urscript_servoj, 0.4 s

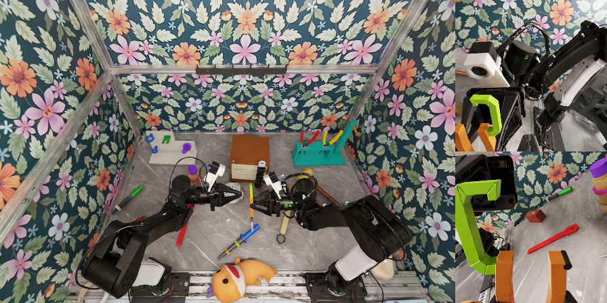R joints 26 94 27 60 -63 31, 239 -26 156, 1 100 -7, 79 -6 -61, 43. L joints -23 78 29 57 66 -41, 226 37 245, 0 -100 3, -83 2 56, 0. Camera -119 66 889, 64 1 -77, 0 -100 -1
servoj([0.4540, 1.6439, 0.4651, 1.0460, -1.0981, 0.5351]) # right
rq_move(137) # right
servoj([-0.4101, 1.3670, 0.5092, 0.9980, 1.1476, -0.7164]) # left
rq_move(255) # left

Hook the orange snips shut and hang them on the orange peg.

servoj([0.4569, 1.6344, 0.4781, 1.0999, -1.1105, 0.5360]) # right
rq_move(255) # right
servoj([-0.4101, 1.3670, 0.5092, 0.9959, 1.1476, -0.7164]) # left
